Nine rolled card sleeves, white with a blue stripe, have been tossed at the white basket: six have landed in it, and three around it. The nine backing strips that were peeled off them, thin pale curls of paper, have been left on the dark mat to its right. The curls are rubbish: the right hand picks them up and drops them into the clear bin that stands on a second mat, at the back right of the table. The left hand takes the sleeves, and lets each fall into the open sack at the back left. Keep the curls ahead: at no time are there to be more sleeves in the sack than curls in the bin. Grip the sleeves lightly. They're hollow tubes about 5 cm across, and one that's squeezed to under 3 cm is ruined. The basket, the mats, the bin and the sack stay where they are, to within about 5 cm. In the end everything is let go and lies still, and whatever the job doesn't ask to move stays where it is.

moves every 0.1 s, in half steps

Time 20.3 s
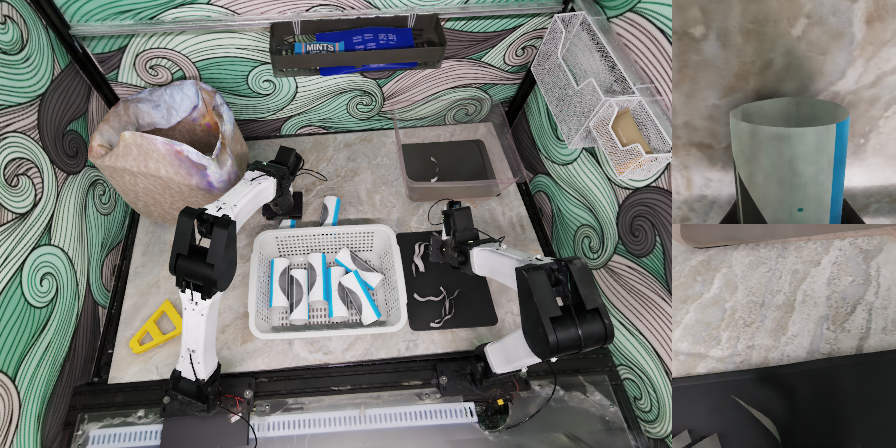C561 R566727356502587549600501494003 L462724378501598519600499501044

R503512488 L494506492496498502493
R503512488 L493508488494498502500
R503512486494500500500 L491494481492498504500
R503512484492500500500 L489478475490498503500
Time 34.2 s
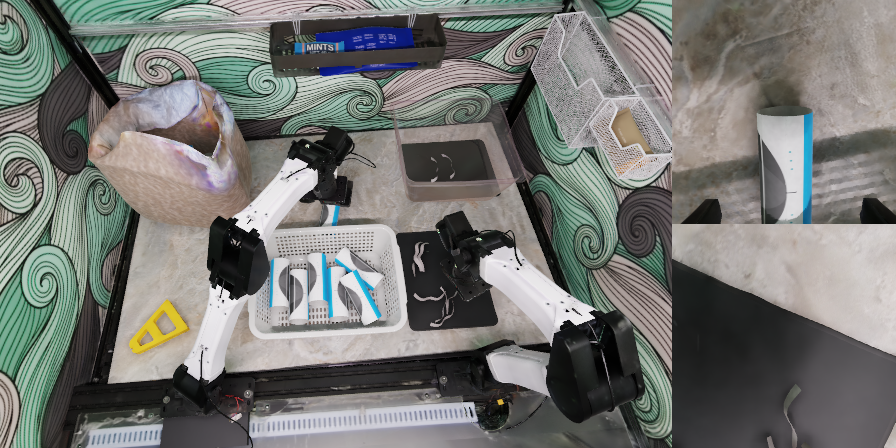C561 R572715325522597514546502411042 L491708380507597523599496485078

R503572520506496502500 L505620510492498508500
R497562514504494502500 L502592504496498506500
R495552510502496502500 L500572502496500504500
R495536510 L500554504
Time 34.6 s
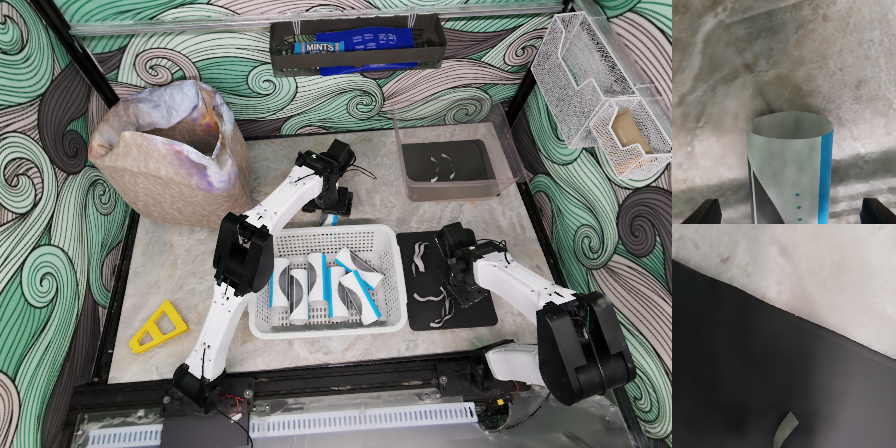C561 R573725325522597513547501412042 L491719379505598520599498485078

R498528506500498500500 L500548502496500504500
R498518504 L496546498496500506500
R498514500 L496542496496500506500
R500510498 L496544496494500506493
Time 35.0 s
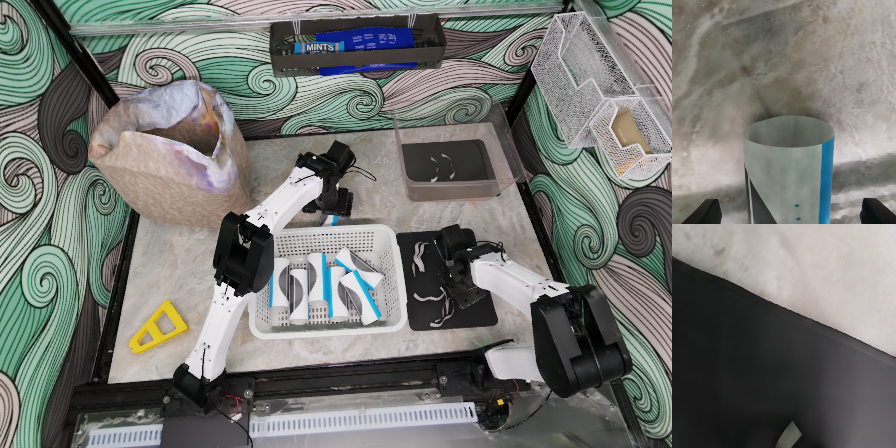C561 R573728325522597513547501412042 L491720379505598520599498485078

R500510496 L496540498496500506493
R500510496498498500494 L498538498496500506474
R500510496498498500494 L498538498496500506478
R500510498498498500473 L496538498496500506478
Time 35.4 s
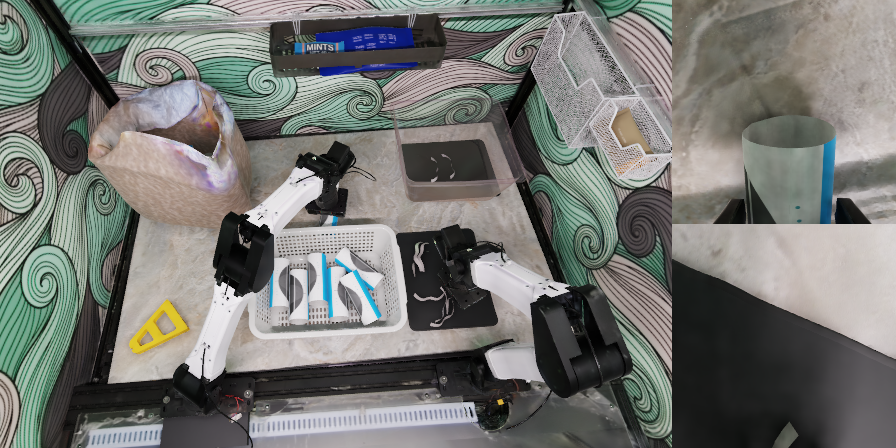C561 R573728325523597512547500412032 L491720379505598520599498485048

R498512500498498502475 L496536498496500506488
R498512498498498502474 L494528494494500506493
R496512498498498502486 L493530488492500506500
R496512494496498502495 L490520491490500505500
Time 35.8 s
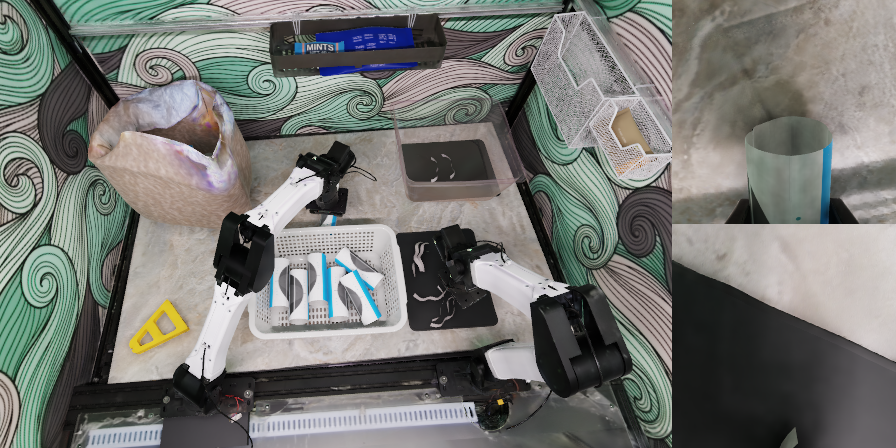C561 R574728325523596513547501412006 L491720380505598520599498485040

R496512494496500502495 L488510495490500507500
R498512492496500502495 L489478513496500502500
R499510490494500502495 L492446528504500498500
R501504482492500502495 L498400540521500489500
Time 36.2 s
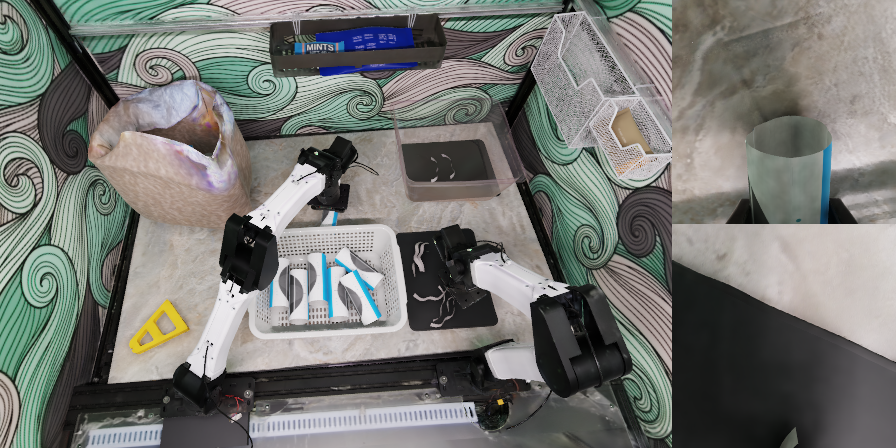C561 R574728325523596513547501412006 L492718382504598520599499486040

R504498474488500499495 L499366550533500484500
R506470464486500499495 L494348538539502480500
R509442456484500497495 L496312538550502475500
R508388464494500498495 L493318522547502477500
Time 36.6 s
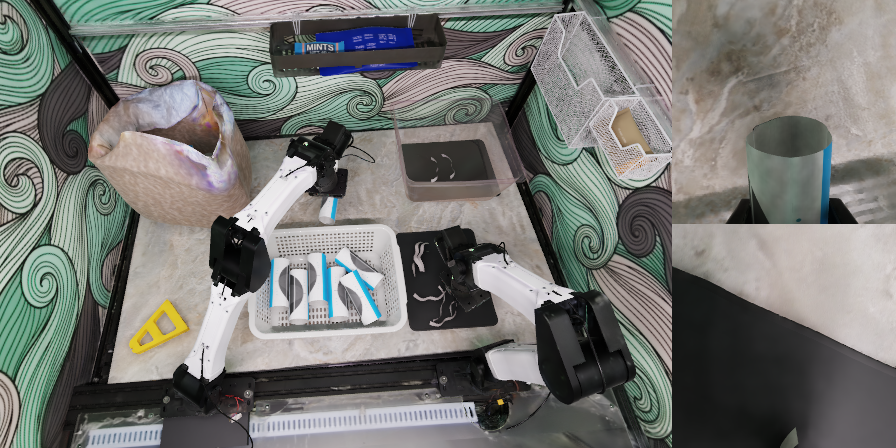C561 R574724322524597509547496412006 L492701386512593534599493485040

R503344488510500501495 L489344511539500480500
R496346508522500503495 L490406507525500487500
R493370514524500505495 L491454510514500495500
R498428502512500501495 L493478512508500496500
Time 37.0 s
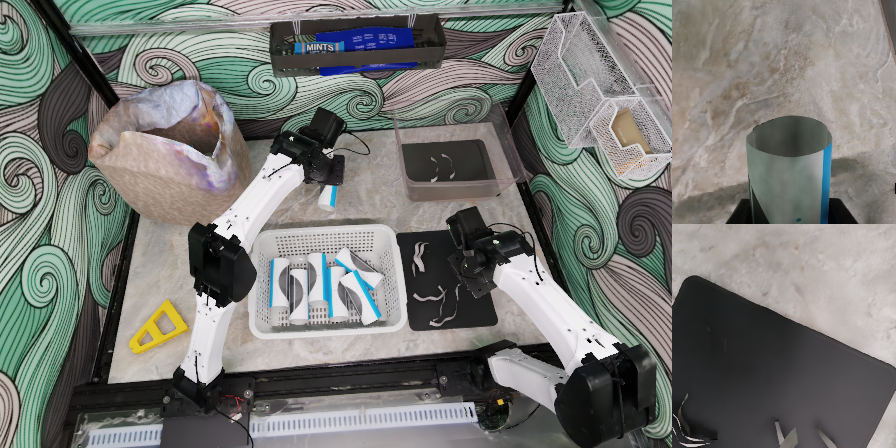C561 R573704325520595522548510413006 L492688386518588544598488484040

R502462496 L491478510508500498500
R502480492 L491476510508500498500
R502480496 L491476510508500498500
R502480500 L493474510508500496500
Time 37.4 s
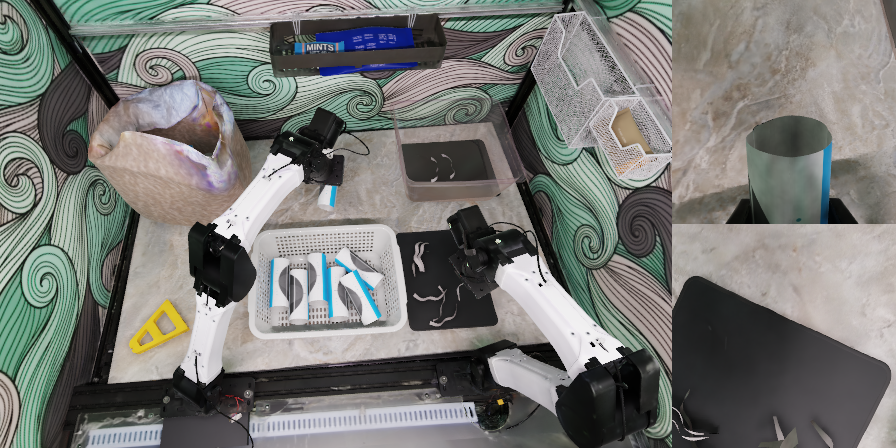C561 R573702325520595522548509413006 L492688387518588544598489484040

R502480502 L494474506506500496500
R502480504 L498478502
R502486504 L500480500
R502492502 L502490498
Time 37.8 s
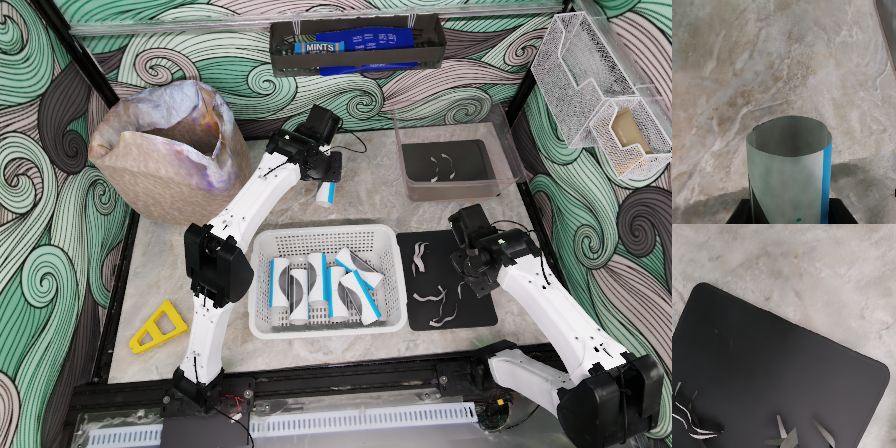C561 R573699325521595524548511413006 L491686388518586547598488484040

L502496500
hold
hold
hold
R502490528504494498495 L486474505510496503500
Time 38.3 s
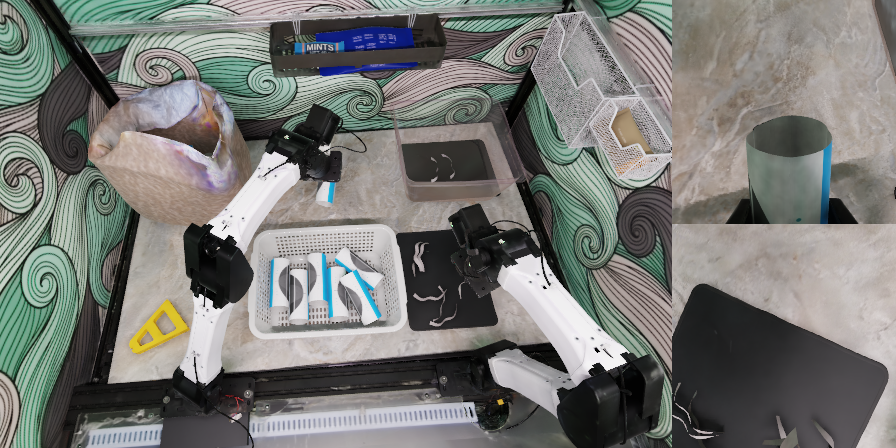C561 R573699325521595524548511413006 L491685388518586547598488484040

R505478554508490496495 L469450512518490505500
R512464593512478493495 L443410515530484508500
R519456619515470489495 L421382517537478510500
R522450642517460485495 L403364518541476511500
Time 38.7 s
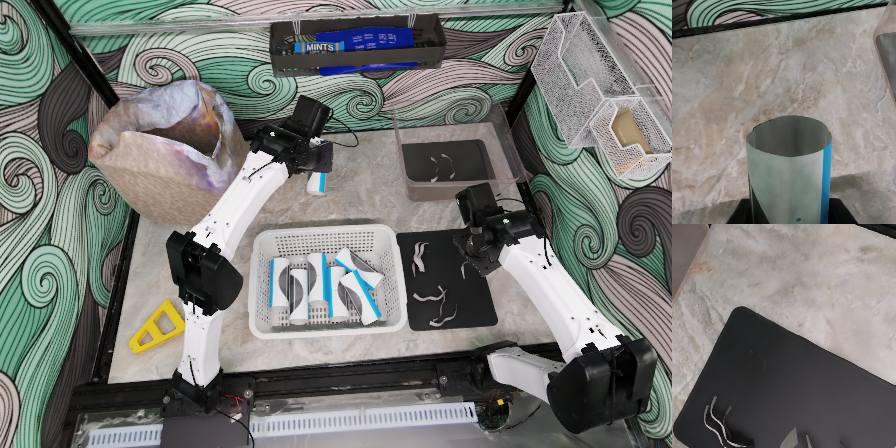C561 R575693338522593530554514417006 L484671389514579560599492488040

R521446654517454481495 L395360520541474511500
R522448660517448481495 L391368519539476510500
R522450662515448479495 L389376521535478510500
R522456662515446481495 L388376523536480508500
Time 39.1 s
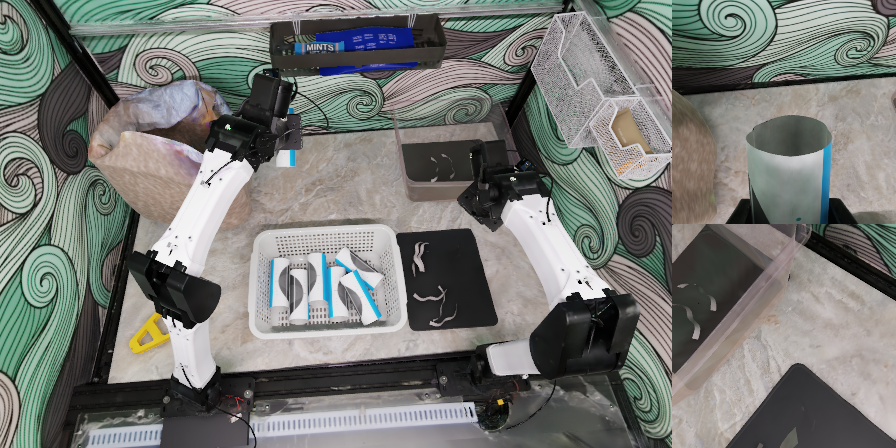C561 R580684362523588542570514430006 L466649391504566575600496499040

R518460663515444481495 L386370525536484506500
R518468663515444483495 L380372525538486506500
R516472665515444483495 L376372527538488506500
R514482669517444483495 L370386530536492504500
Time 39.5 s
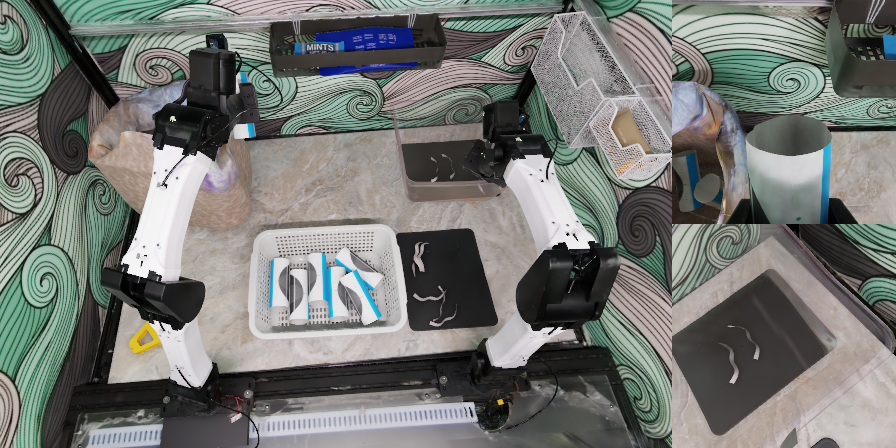C561 R584678387520583552585511449006 L445630395494551586600497508040

R514488671517444483495 L368396536538496504500
R516502671517444483495 L361428538534498504500
R518512671519444483495 L357450538530500506500
R517528651517448483495 L372482534522502505500
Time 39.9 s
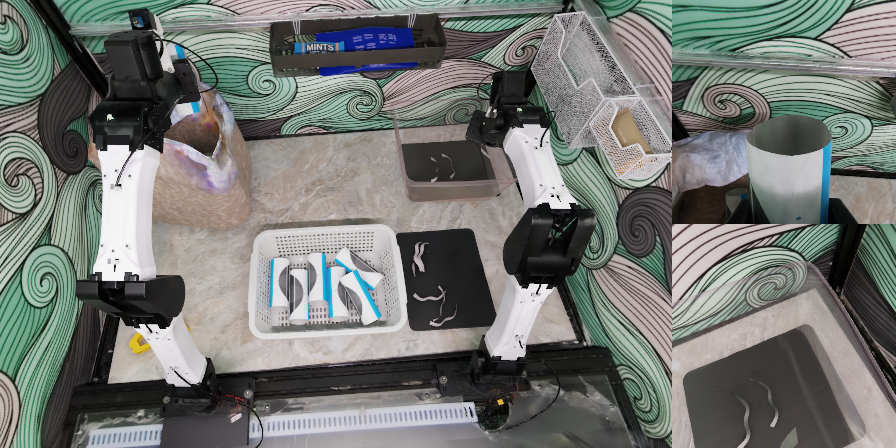C561 R588678412514578561595506470006 L417619399486537592599498516040

R514540633515454485495 L386508533516502507500
R508540599513462487495 L422528527506504504500
R505534576511470491495 L445532521502504504500
R501522546508478494540 L477514515504504502500
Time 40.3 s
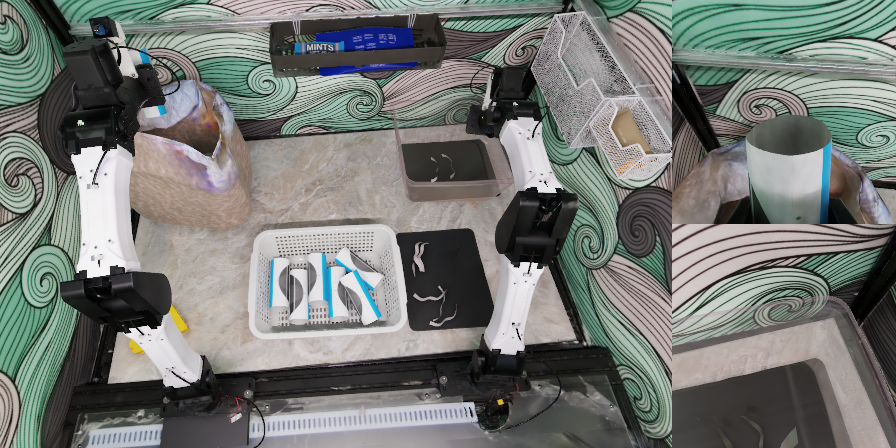C561 R591684425511575565599500484012 L401623401482536591598499519040

R500510532508486496540 L495508514504506502500
R499508522508490500534 L507500512504506500500
R499508520506492500509 L507494510504504500500
R499508520506492502500 L506496508
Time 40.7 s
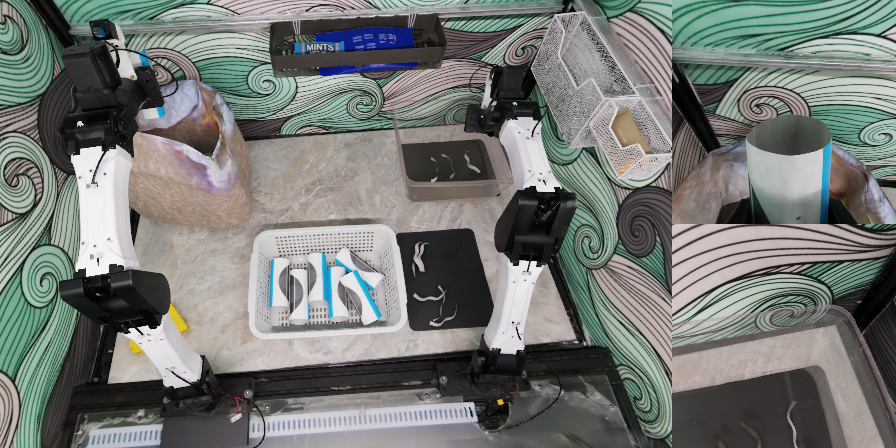C561 R591684426510575566599498486052 L401624402483536592598500518040

R499510518506492502500 L506496508
R499510518506492502500 L504496508
R499510518506494502500 L504496508
R501512516504494502500 L504500506
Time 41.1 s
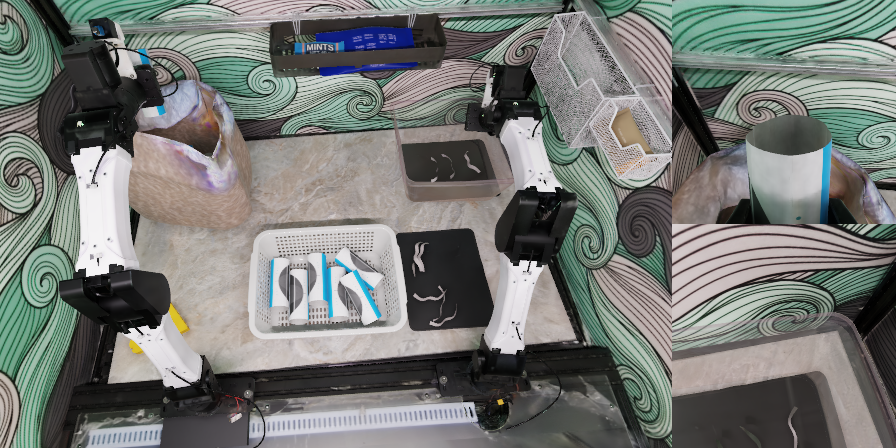C561 R591683428509573568599499488052 L401623402484535592598500517040

R499516510 L502502506
R498516506 L502504504
R498510502 L500504504
R498504498 L500506504
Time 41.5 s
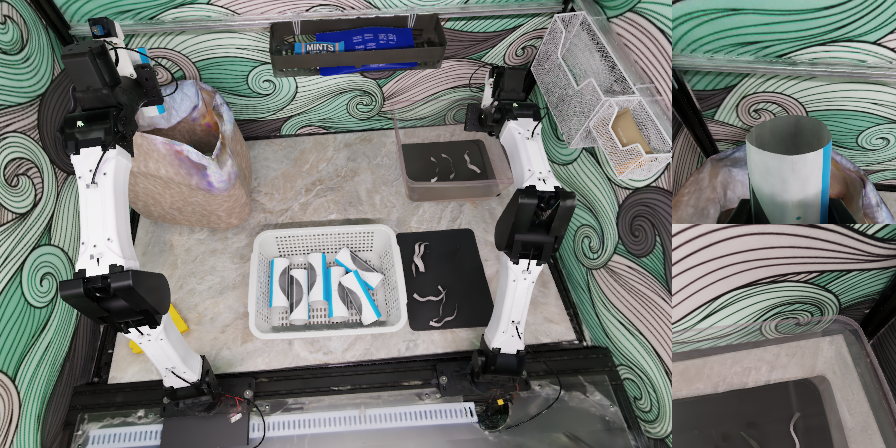C561 R591685429507573568599500490052 L401623402484534593598500517040

R500504498 L500506504
R500504496 L500508504
L500508504
L498508504
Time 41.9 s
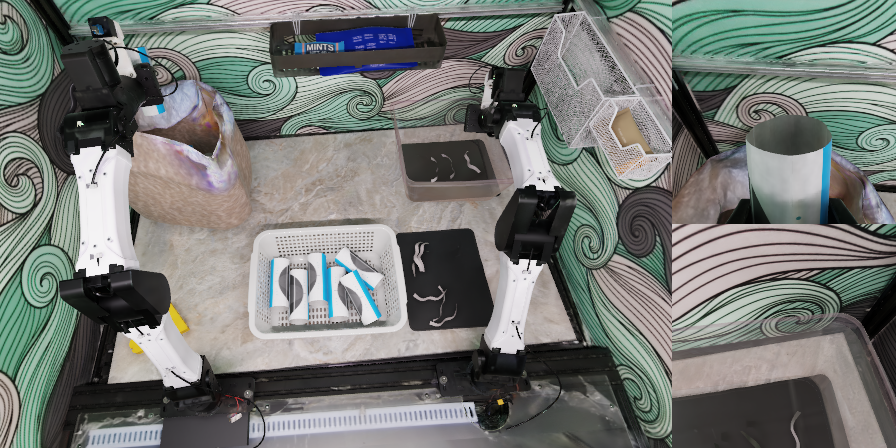C561 R591686429507573568600500490052 L401623402484534593598500517040

L498506502
L500506502
hold
hold
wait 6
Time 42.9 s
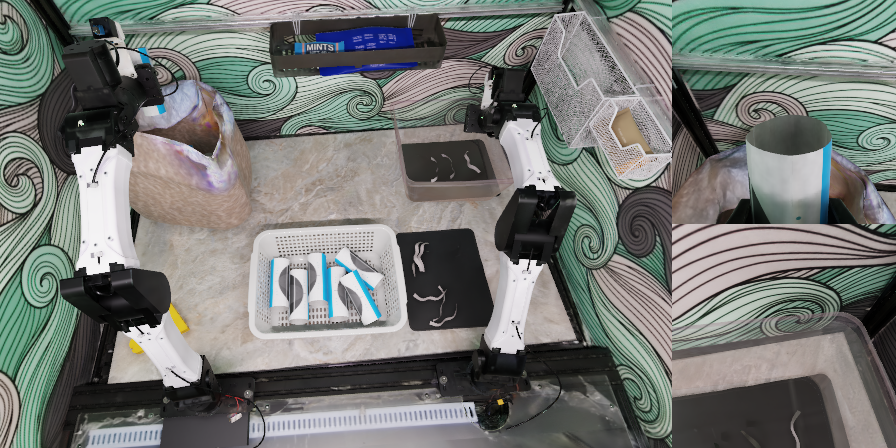C561 R591686429507573568600500490052 L401623403484535592598500517040

R496494472492502502475 L498500498500500500531
R493490444486504501475 L496496498502498502531
R488478399478506503487 L511500483500494502517
R486450369478508505500 L528504468498492502500
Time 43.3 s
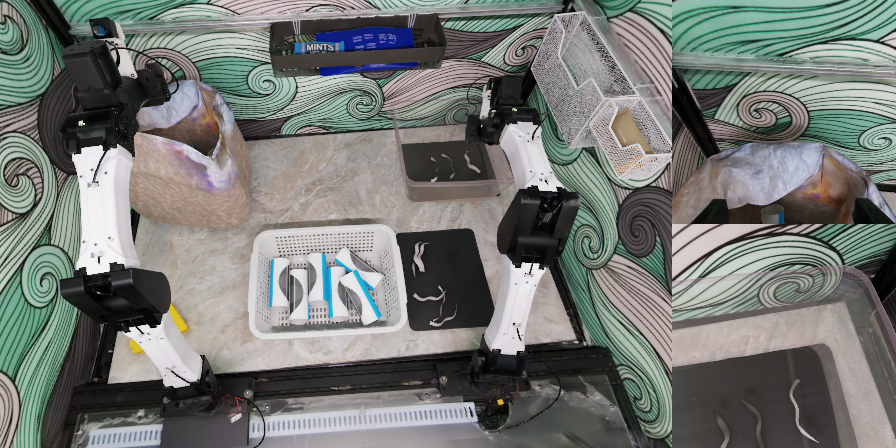C561 R590691422507579561599500490028 L401624403483535592598500518070

R479432348480510505500 L558520437492490500500
R472436340480512505500 L586514409490488499500
R466462334476512505500 L603514386488486497500
R464488332472512506500 L604524378482482495500
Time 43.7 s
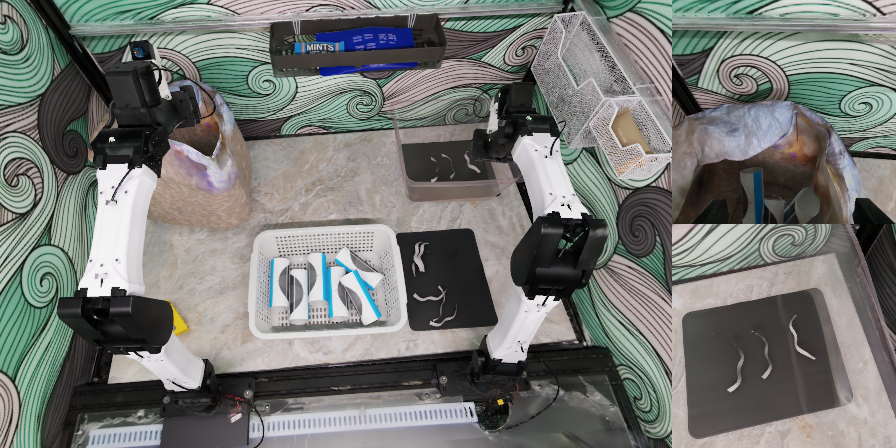C561 R587681398507585552599501486028 L415630394482543589598502518070

R468510332470512506500 L600552376474480492500
R470518332470512506500 L594576377464478492500
R470526334470512506500 L592594377458476491500
R468530338472512506500 L590596377456476491500
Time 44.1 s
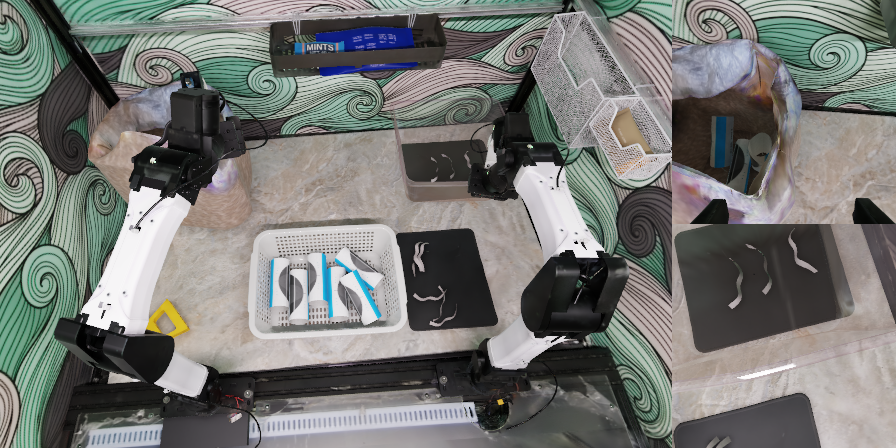C561 R581685369505593536598502481028 L440639375483557581598501520070

R468538340472512506500 L586596375455474489500
R469546342472514506500 L582594373453474489500
R469552346470514506500 L582596377451472487500
R469556348470514506500 L587596383449470485500
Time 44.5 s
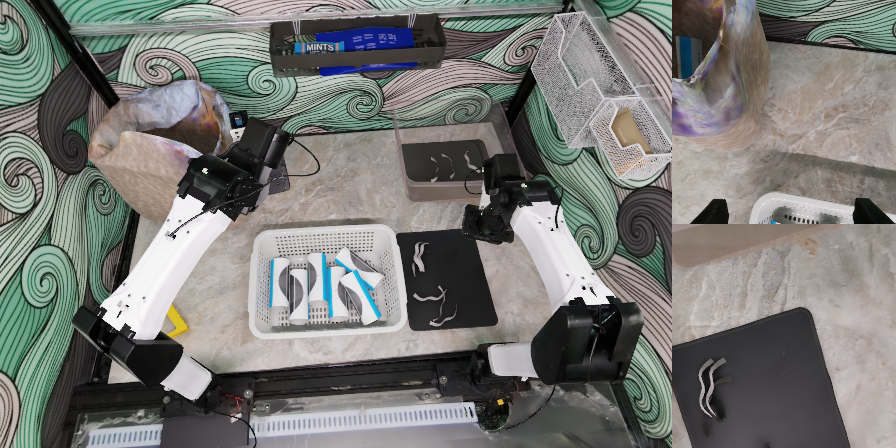C561 R575693344504598522597502477028 L460652358485574565597499524070

R467562352469514508500 L589598387447468483500
R467566352469514508500 L591596385445468481500
R470562368473514508500 L595594384441468478500
R473556382476512507500 L599592382439468476500
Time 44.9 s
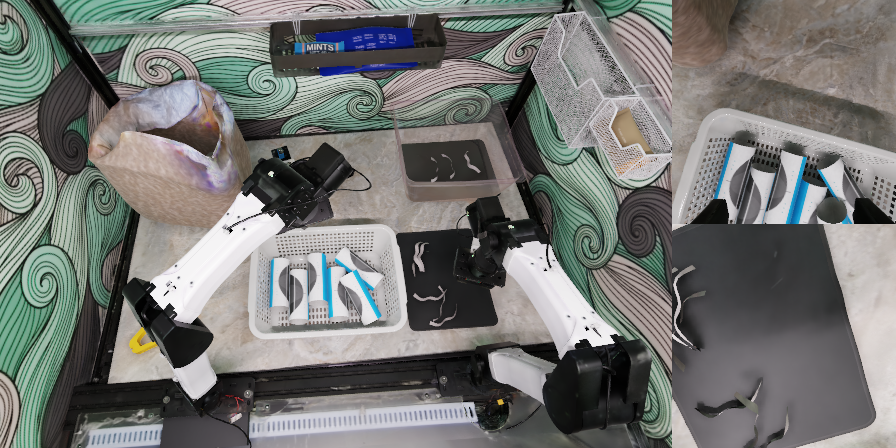C561 R570704322501600508596501473028 L480666344489589544594495534070

R481542413482512505500 L601592382437468476500
R488530433484510503500 L603592382435468478500
R494514462490508501500 L603590384433470480500
R497504476492506500500 L603588386431470480500
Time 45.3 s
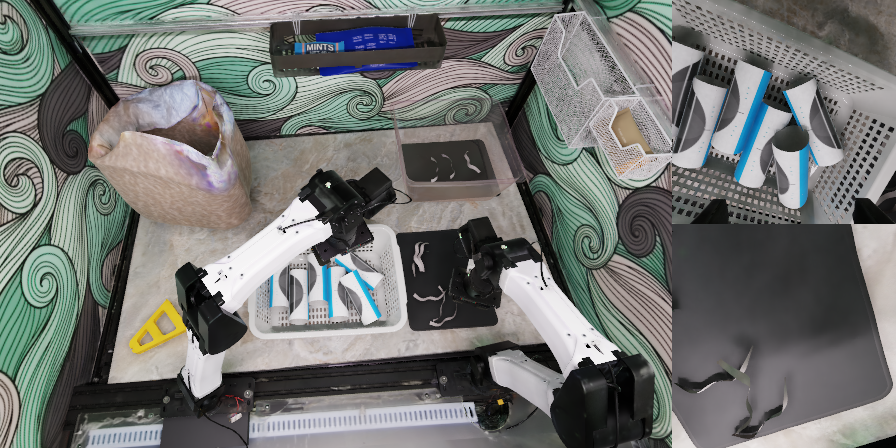C561 R569709314500600503595501470028 L500680331500599516589493545070

R499500484494504500500 L586578397437472486500
R499498484494504500500 L572568408444476491500
R499498484 L544550431460480498500
R499498484 L523536449472484502500
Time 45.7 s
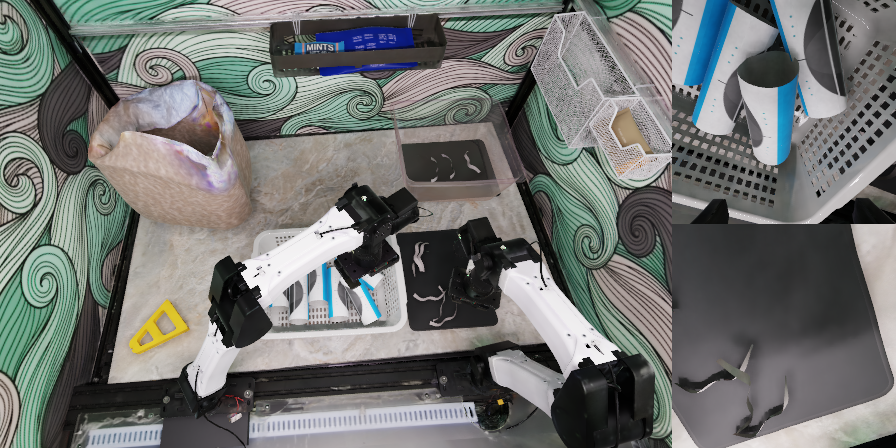C561 R568709313500600502595501468028 L513691320507600493584498554070

R501498486 L504520466482488505500
R501498490 L491512475488490507500
R500500494 L485508479489494509500
L481508479491496511500
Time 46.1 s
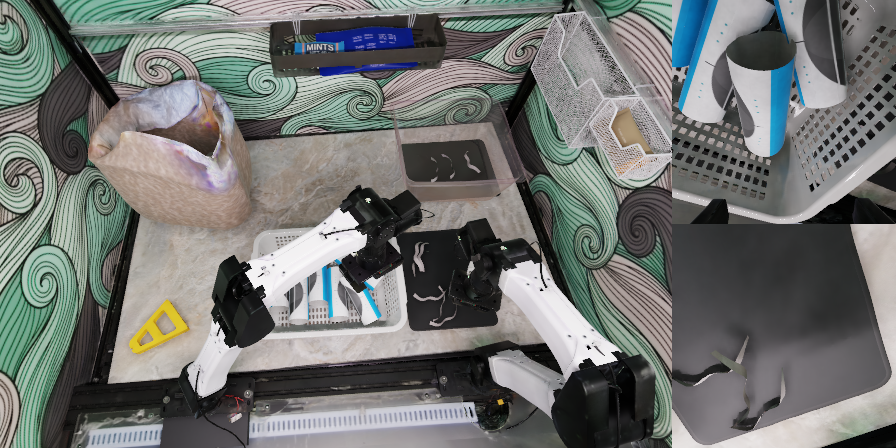C561 R568709312500600500595500467028 L515692319509599490583498556070

L481508481491496511500
L481508481491496511500
L481508481491498511500
L483506485493498510500
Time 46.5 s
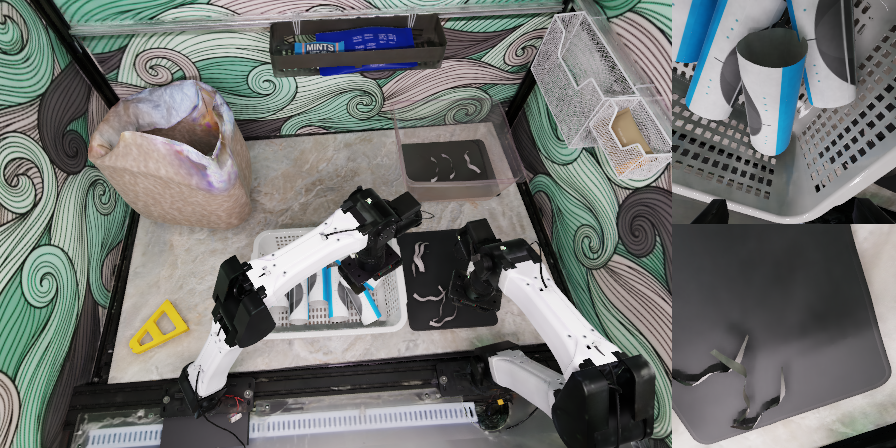C561 R568709311500600500595500467028 L514692318507599488582501558070

L487504489496500508500
L492502494
L494502498
hold
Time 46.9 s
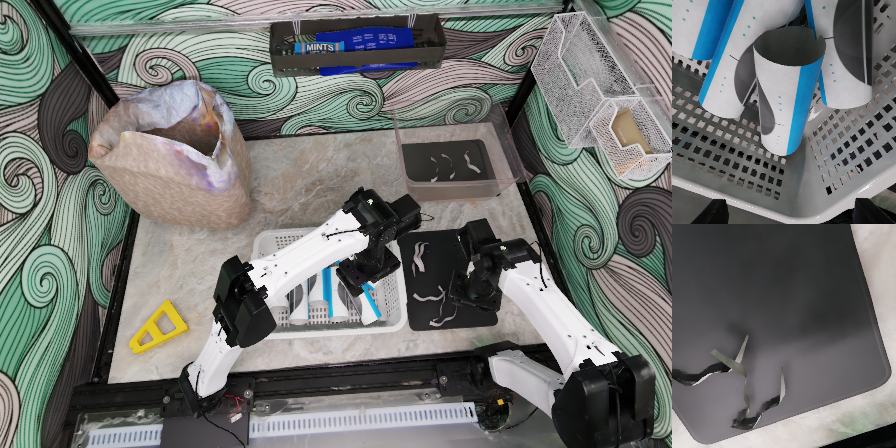C561 R568709311500600500595500468028 L513693316504599486582505558070

hold
hold
R497518516508500502500 L519526509509504490500
R494536530514500503500 L537550518517508481500
R494564530514500503500 L531584516519514479500
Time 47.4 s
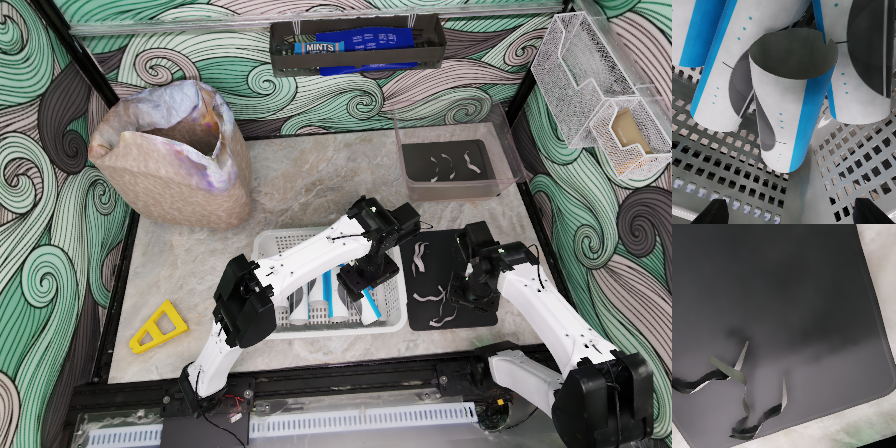C561 R568712312499600501595501468028 L513699316502599485582507557070

R494580528512500503500 L527586518524518475500
R497576518506500500500 L515564523521516477500
R497564514504500500500 L510546531517512481500
R497544514 L512524533515508485500
